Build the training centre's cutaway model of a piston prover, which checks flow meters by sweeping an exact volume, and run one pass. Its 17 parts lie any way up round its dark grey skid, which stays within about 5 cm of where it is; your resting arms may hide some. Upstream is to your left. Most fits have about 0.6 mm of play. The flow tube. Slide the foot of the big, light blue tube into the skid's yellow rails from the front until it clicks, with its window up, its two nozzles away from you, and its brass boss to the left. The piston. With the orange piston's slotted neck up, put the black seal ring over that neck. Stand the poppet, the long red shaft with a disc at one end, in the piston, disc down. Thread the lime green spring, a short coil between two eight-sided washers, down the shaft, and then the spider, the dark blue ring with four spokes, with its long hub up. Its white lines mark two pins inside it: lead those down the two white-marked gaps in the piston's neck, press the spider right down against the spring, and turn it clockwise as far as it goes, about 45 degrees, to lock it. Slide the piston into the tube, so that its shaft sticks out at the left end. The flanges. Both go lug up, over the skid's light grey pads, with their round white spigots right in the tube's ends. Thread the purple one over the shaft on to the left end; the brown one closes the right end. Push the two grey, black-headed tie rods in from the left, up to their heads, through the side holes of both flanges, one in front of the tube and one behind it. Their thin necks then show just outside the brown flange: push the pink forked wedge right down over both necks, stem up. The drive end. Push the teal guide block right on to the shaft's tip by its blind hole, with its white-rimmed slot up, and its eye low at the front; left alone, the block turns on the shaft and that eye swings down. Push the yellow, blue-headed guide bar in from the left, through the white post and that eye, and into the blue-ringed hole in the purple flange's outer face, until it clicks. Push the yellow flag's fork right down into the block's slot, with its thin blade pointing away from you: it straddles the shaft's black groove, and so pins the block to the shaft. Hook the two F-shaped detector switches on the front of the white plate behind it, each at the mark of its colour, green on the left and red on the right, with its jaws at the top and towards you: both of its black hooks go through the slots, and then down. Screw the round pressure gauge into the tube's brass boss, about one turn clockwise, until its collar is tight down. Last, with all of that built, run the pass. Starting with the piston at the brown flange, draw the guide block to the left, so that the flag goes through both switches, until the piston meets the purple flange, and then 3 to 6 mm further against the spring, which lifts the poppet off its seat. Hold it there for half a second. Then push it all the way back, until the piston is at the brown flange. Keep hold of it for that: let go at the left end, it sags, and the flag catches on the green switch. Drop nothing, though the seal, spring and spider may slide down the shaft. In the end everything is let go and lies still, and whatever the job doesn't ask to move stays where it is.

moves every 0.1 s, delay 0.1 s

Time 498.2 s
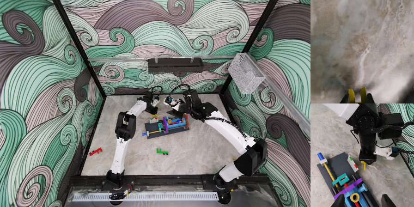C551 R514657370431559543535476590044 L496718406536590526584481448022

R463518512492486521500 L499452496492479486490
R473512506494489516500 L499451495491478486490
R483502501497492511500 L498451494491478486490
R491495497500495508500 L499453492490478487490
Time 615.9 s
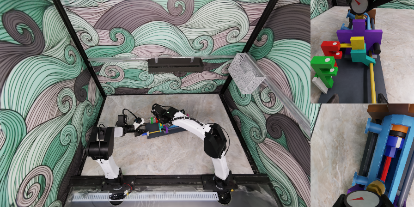C551 R522691374522579558541546421042 L482704363593530523523501403048

R498500503503501498500
R498500503502501498500
R499500503
R499500503
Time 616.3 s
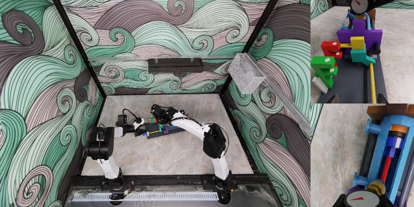C551 R522691374524577559541546422042 L482704363593530523523501403048

R499500502
R499500502
R499500502
R499500502
R499500502
R499500502
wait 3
R499501501501500501522
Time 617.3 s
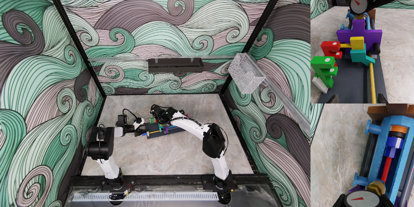C551 R522691375525577559541547422042 L482704363593530523523501403048

R499500501501500501522
R501501500502492498513
R504502497502484493500
R507501496504478491500
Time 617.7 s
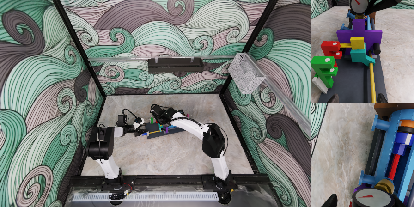C551 R520692376522576562542550424062 L482704363593530523523501403048

R505490499507474492500
R500481502509472494500
R496480503509471495500
R495484503509470495500
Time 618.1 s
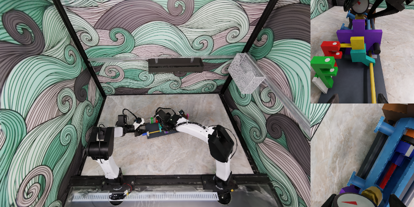C551 R522695375514571569562548438062 L482704363593530523523501403048

R495489502508470494500
R495489502507470494500
R492487502508469495500
R492486501508468495500
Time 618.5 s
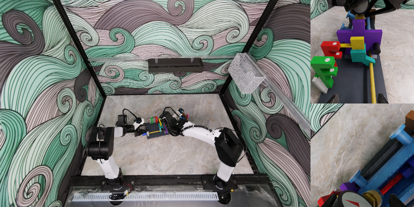C551 R522695375500566575579546459062 L482704363593530523523501403048

R492486499508468495500
R491486499509467495500
R490486498509467495500
R490487497509467495500
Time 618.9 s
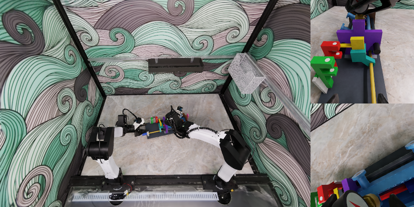C551 R522694376484563576589542484062 L482704363593530523523501403048

R490486496509467495500
R490486495510466495500
R490486494510466495500
R490487493510466496500
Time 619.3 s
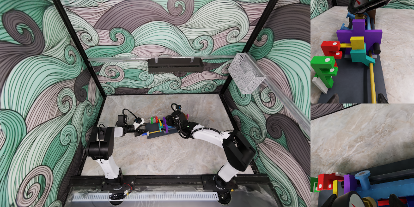C551 R522694377468561573593536511062 L482704363593530523523501403048

R489487492510465496500
R490487490510465496500
R490486489510465495500
R490487488510465495500
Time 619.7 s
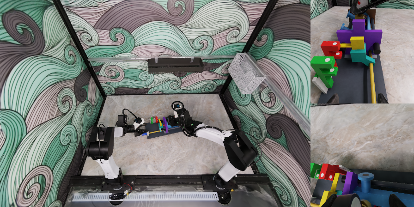C551 R522694378453559566588529537062 L482704363593530523523501403048

R490488487510465495500
R490488487509465496500
R490489487509465495500
R489491488508464495500
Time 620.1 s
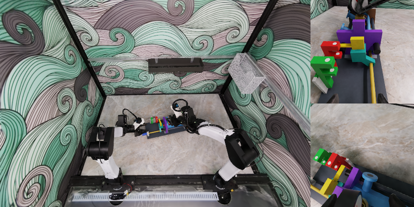C551 R522693377440557556576520562062 L482704363593530523523501403048

R490496486507464494500
R492499484506464494500
R493500482505465494500
R494499481505465495500
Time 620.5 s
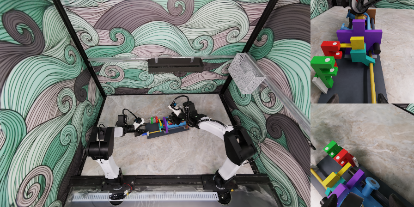C551 R520691378430558542557509582062 L482704363593530523523501403048

R495499481505465495500
R497500481505465495500
R498500480504466495500
R499500479503466495500
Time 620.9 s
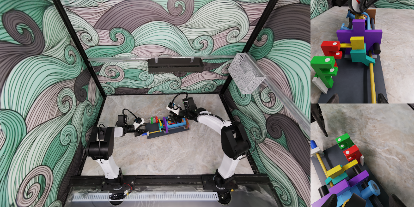C551 R519691378425562525531500595062 L482704363593530523523501403048

R500500479503467495500
R503500480503467495500
R505500480503468495500
R506500481503469495500
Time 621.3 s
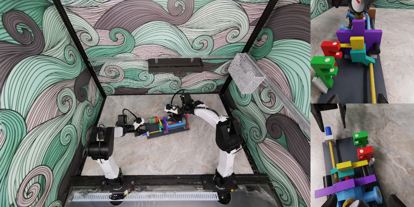C551 R517691377426566506501493600062 L482704363593530523523501403048

R507500481503469495500
R508499482503470495500
R509498483504470495500
R508497485503478497500
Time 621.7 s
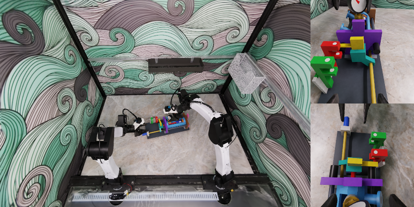C551 R517692375431572488473489596063 L482704363593530523523501403048

R508497486501486499500
R507497487499492501500
R505496489497495502500
R504495490496497502500
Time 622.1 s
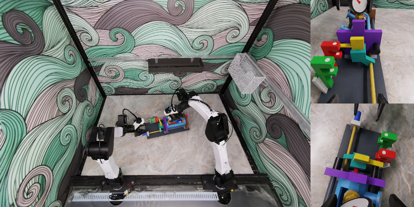C551 R518692375436575483459485590063 L482704363593530523523501403048

R503495490495498502500
R501496490495499502500
R499496491495500503500
R498496494496500503500
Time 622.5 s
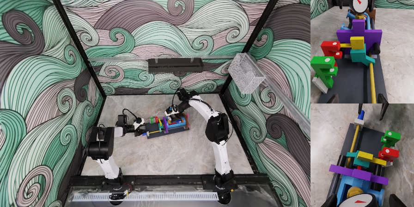C551 R520692374436575481457486589063 L482704363593530523523501403048

R498497495497500502500
R499498497
hold
hold
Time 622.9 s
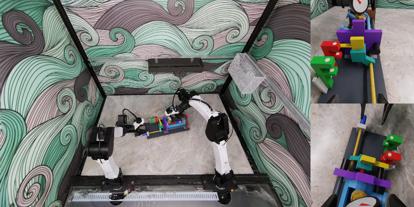C551 R519691372435573479457488590063 L482704363593530523523501403048

hold
hold
R502500502504496500495
R505499503508492500495
R506499503511489500500
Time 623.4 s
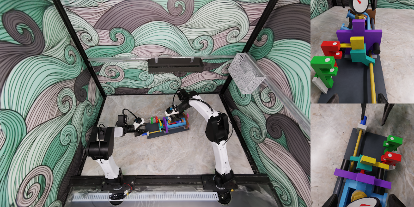C551 R519691372435573479456487589060 L482704363593530523523501403048

R507500504513487500500
R507503503513486499500
R508503503514485498500
R507505503510489497500
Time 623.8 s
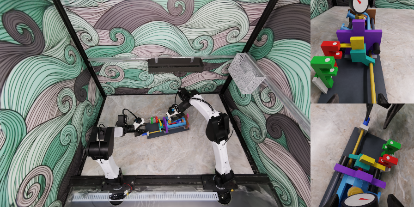C551 R520689373435573479447475581059 L482704363593530523523501403048

R506506502507493496500
R505507502504497496500
R505507502502498496500
R505506502502499496500
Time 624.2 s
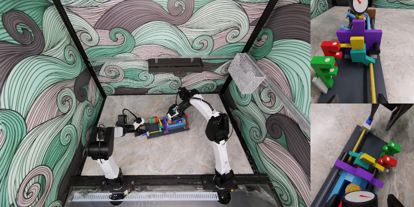C551 R521689373436574479442470575059 L482704363593530523523501403048

R504506502501499496500
R504505502501500497500
R502504501
R501502500
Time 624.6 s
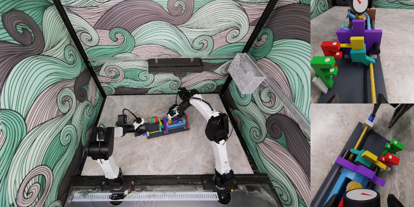C551 R521690373438576480440471575059 L482704363593530523523501403048

hold
hold
hold
R500500500500500500495
R500500500500500501495
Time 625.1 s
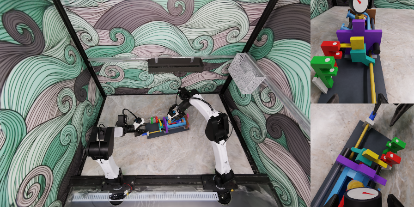C551 R522690373439576480440471575057 L482704363593530523523501403048

R500499500500500501490
R499499500500500501490
R499498501500500501490
R499498501500500501490
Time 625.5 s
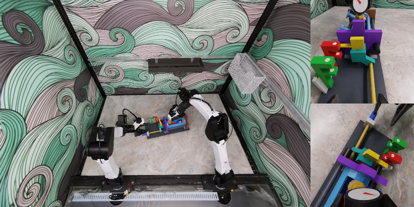C551 R522691373439576480440472575045 L482704363593530523523501403048

R499498501500500501490
R500498500500500500490
R499498500500500500495
R500498500500500500495
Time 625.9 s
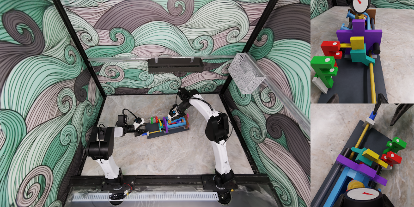C551 R522691373439576480440471575041 L482704363593530523523501403048

R500498500500500500495
R500498500500500500505
hold
hold
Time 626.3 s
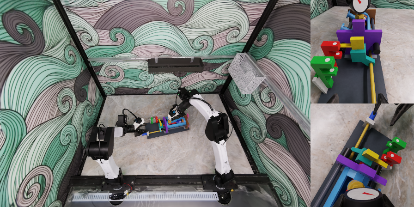C551 R522691373439576480440471575041 L482704363593530523523501403048

hold
R498499500501507499500
R497500499501514499500
R497500499501521497500
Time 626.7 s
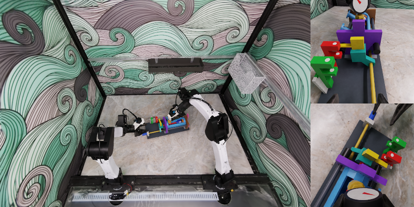C551 R522691373438576481442472576041 L482704363593530523523501403048

R498500501501526496500
R498501503499529495500
R498501504499530495500
R499501504499531495500
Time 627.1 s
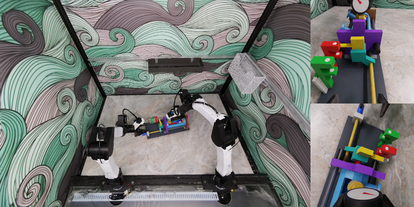C551 R522691373437578496459472587041 L482704363593530523523501403048

R499501504499531495500
R499501503499531496500
R500501503499531497500
R500501503499531498500
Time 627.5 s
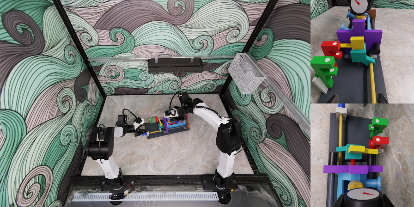C551 R521691373442581511482475595041 L482704363593530523523501403048

R501501503500531499500
R501501502500531499500
R502501502500532500500
R502501501500532500500
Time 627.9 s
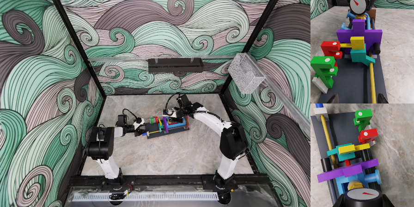C551 R521691373449582525508475597041 L482704363593530523523501403048

R502501501500532501500
R502501501501531501500
R503501501501531501500
R503501501501531501500
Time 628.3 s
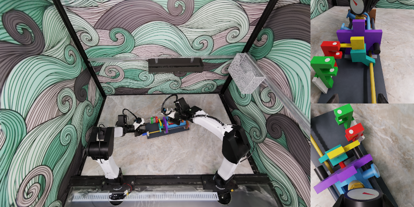C551 R521691373460583539537475590041 L482704363593530523523501403048

R503501501501532502500
R503501500502532502500
R503501500502532502500
R503501500502531502500
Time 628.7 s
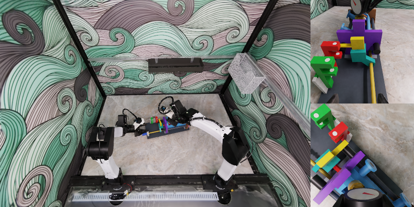C551 R521691374471583548557475578041 L482704363593530523523501403048

R503501500502531502500
R502501501501531502500
R502501501501531501500
R502501501502531501500
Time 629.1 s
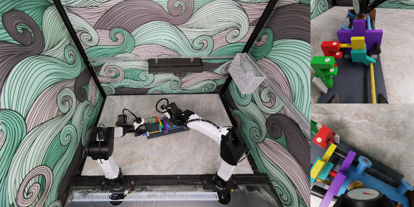C551 R521691373485583554576475560041 L482704363593530523523501403048

R502501499502531501500
R502501499502523501500
R502501499502515501500
R502501499503509501500
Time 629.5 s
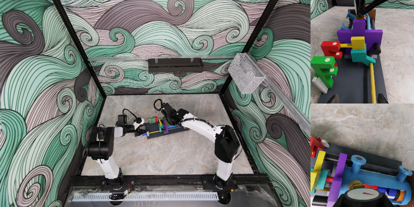C551 R522691374499583556588475540041 L482704363593530523523501403048

R501501499503506500500
R501501499503504500500
R501501500502502499500
R500501500
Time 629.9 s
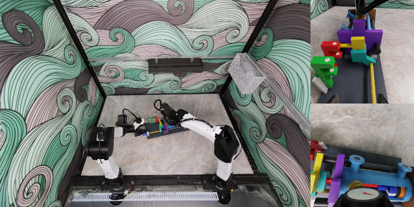C551 R522691373501582557591476534041 L482704363593530523523501403048

hold
hold
hold
hold
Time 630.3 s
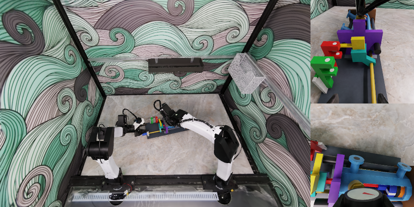C551 R522691373502582557591475533041 L482704363593530523523501403048

hold
hold
R501501500500504500500
R501501500500508500500
R501501500500512500500
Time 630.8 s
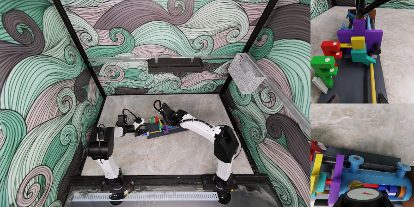C551 R522691373503581558592475531041 L482704363593530523523501403048

R501500500500514500500
R501501500500516500500
R501501500500516500500
R501501500500516500500
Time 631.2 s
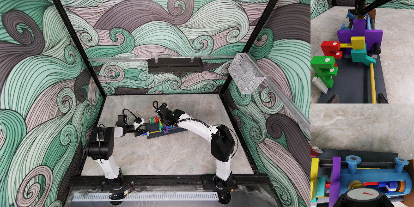C551 R522691373510581558594474520041 L482704363593530523523501403048

R502501500500516501500
R502501500500517501500
R502501500500517501500
R501501500500517500500
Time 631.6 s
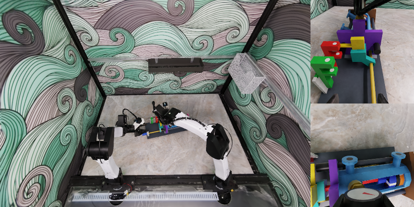C551 R522692373519581556596474505041 L482704363593530523523501403048

R502501499500517500500
R500500500500500500500
R500500500500500500500
hold
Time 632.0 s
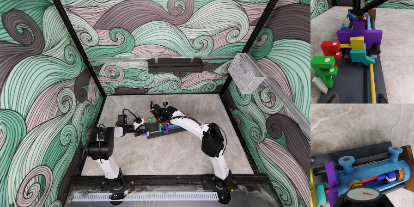C551 R522692373523581553596473498041 L482704363593530523523501403048

hold
hold
R499500501499503500500
R499500501499506500500
R499500500499509500500
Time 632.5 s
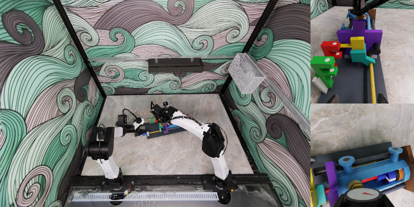C551 R522692373524581553596473498041 L482704363593530523523501403048

R500500500500500500500
R500500500500500500500
hold
hold
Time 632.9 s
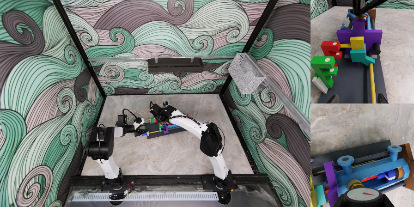C551 R522692373526582552596472496041 L482704363593530523523501403048

hold
R499500500500500500514
R499500501500500500512
R499500501500500500507
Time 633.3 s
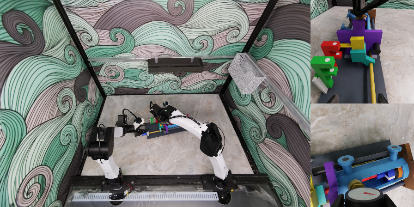C551 R522692373526582552596472496049 L482704363593530523523501403048

hold
hold
hold
R499498500
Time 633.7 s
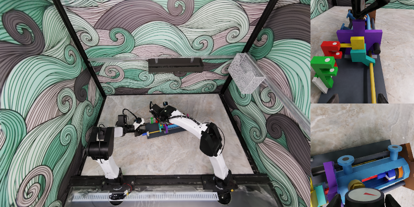C551 R522692373526582551596472496053 L482704363593530523523501403048

R499498500
R499498501
R500498500
hold
hold
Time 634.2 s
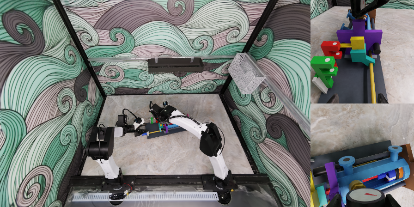C551 R521692373526582552596472496053 L482704363593530523523501403048

hold
R498490493 L504489501497492502474
R495481487 L509479501494485504474
R492472483501499501500 L513472502493478505486
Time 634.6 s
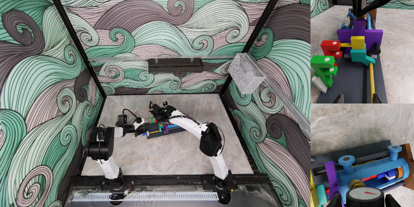C551 R521691373526582552596472496053 L482704362592532524526499403029

R493470481 L512467508493474506500
R505475483503494503500 L509473512491470506500
R514477487505489506500 L506480513489468506500
R520481488508483509500 L504487512488467506500
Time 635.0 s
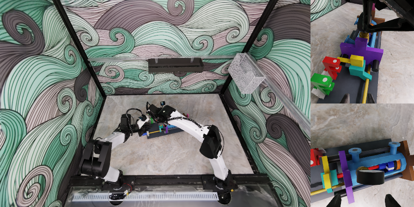C551 R518685367523582553596472502053 L489693361584538538543496410022

R512477494511479515500 L502490511487466507500
R506482499513477518500 L501493511487465507500
R502488502513476518500 L500491512488465507500
R500495501513475518500 L499489515490465507500
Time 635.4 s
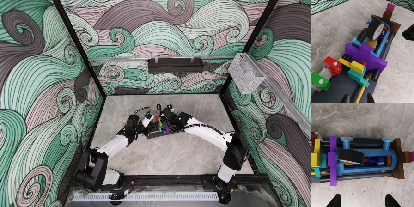C551 R527683360506580559596479518053 L494690360570549552564489424022

R499496501513474518500 L498489515491465507500
R498497499514473518500 L497491513491464507500
R497497499515472519500 L497495511491465507500
R497500497516471519500 L496502511490464508500
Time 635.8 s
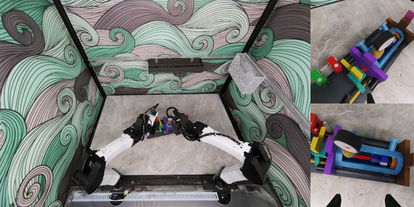C551 R533688357483576562592489538053 L499687362552558563582487444022

R497502496516471519500 L495507510490464508500
R496503495517471519500 L495509508490465509500
R495502494517470519500 L494508507491465509500
R495503492518469519500 L494509506492467508500
